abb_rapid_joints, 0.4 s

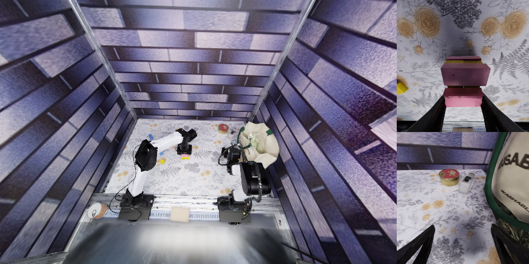R joints 3 88 19 42 11 1, 369 -327 79, 89 -17 -43, -16 -98 7, 94. L joints -42 126 105 -71 1 -42, 314 29 67, -2 2 -100, 1 -100 -2, 57. Camera -126 -69 894, 63 0 -78, 2 -100 2
T_ROB_R: MoveAbsJ [2.6,88.0,19.0,42.3,11.2,1.3], vmax, fine, tool0;
T_ROB_R: g_MoveTo 93.6;
T_ROB_L: MoveAbsJ [-41.6,125.9,105.4,-71.4,0.9,-42.2], vmax, fine, tool0;
T_ROB_L: g_MoveTo 57.4;

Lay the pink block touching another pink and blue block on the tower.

T_ROB_L: MoveAbsJ [-40.9,127.1,107.5,-71.3,0.9,-41.8], vmax, fine, tool0;
T_ROB_L: g_MoveTo 16.8;
